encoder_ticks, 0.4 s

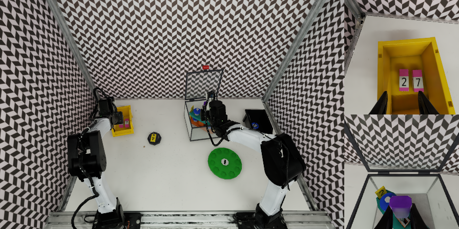R joints 25 106 69 14 15 6, 505 -112 188, 91 13 -39, 15 -99 2, 21. L joints 10 108 73 -10 2 2, 500 385 109, 68 9 -72, 13 -99 0, 42. Camera -117 62 886, 63 1 -77, 0 -100 -1
2337,3249,2829,2208,2222,2121,21,2158,3279,2875,1935,2070,2068,42

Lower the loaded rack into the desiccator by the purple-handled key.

2419,3329,2970,2050,2539,2321,5,2158,3279,2875,1935,2070,2068,42
